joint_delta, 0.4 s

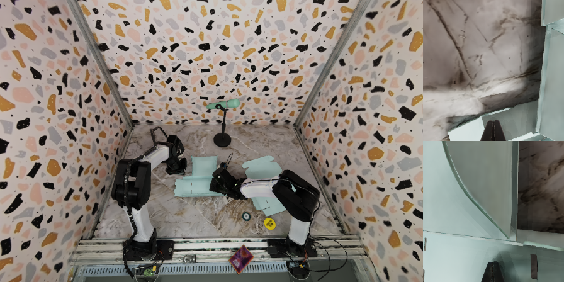R joints 51 108 53 4 6 54, 294 27 16, 49 42 -77, 3 -89 -46, 0. L joints -11 108 74 -50 16 -15, 346 190 49, 5 -29 -96, 4 -95 29, 0. Camera -129 63 868, 65 -3 -76, -2 -100 2

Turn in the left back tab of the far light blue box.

R500503491473499501500 L483487441556498477500
